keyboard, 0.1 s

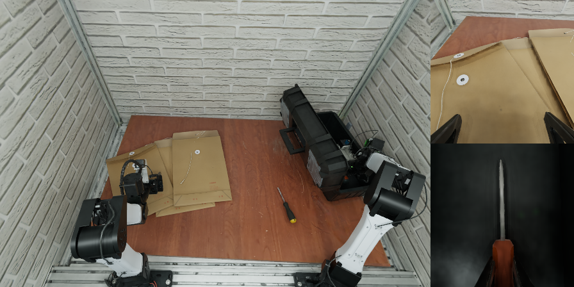R 562 863 561, -10 88 47, 98 1 18, 20. L -271 830 497, -6 46 89, 100 0 6, 94. Camera 889, 1 78 63, 100 -1 0

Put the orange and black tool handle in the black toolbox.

R> x20
